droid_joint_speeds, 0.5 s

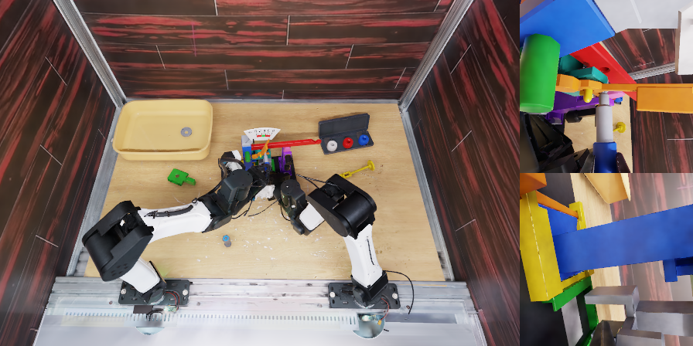R joints 39 122 38 71 10 -72, 389 -20 58, 85 48 -21, 31 -14 94, 0. L joints -51 91 45 26 -17 -74, 333 -17 170, 80 -50 -33, 6 -48 87, 15. Camera -137 -15 981, 49 2 -87, 2 -100 -1

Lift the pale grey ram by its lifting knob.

[0.02, -0.01, -0.04, 0.02, 0.02, 0.00, 1.00, 0.02, 0.02, 0.02, 0.01, 0.03, 0.01, 1.00]
